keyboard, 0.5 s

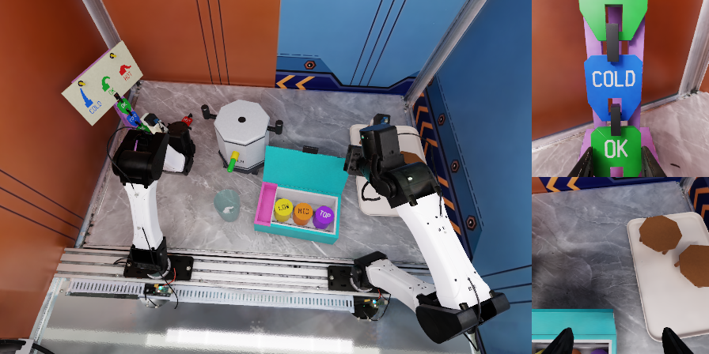R 269 636 396, 12 71 70, 98 0 -18, 67. L -406 822 608, -88 6 48, 48 0 88, 37. Camera 913, 2 89 46, 100 -2 0

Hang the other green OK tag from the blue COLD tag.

L> a1 f1 x4
